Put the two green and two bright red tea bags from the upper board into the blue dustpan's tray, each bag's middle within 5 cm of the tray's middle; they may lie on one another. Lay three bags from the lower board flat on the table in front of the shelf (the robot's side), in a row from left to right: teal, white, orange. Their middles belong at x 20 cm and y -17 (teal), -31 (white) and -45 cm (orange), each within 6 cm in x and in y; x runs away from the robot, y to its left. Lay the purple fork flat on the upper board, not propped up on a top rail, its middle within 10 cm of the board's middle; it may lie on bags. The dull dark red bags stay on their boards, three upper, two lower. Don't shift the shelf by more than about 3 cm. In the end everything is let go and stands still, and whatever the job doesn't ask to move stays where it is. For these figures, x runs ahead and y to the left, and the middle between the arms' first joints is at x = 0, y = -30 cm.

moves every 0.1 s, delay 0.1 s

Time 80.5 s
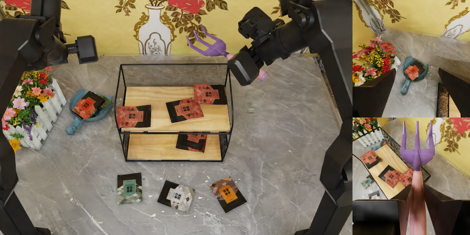C554 R534628381450578537560501580016 L430643398489580559598499520074

R438508474500478500490
R449528482500482499490
R459546490499487497490
R474554499499492497490
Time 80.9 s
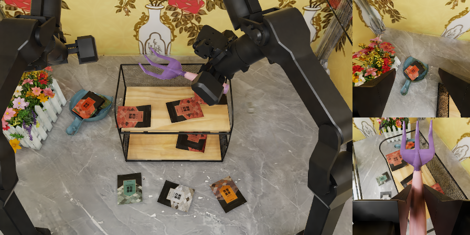C554 R510638372443579521535501594016 L430643398489580559598499520074

R483553503499494497490
R491542503499496498490
R495530502
R497521501
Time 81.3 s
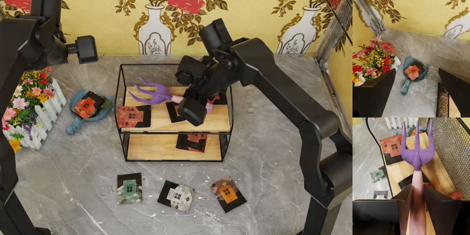C554 R505656372444581516529501596016 L430643398489580559598499520074

R499518500
R500510499500500500531
R500503500501500500531
R500500500500500500528
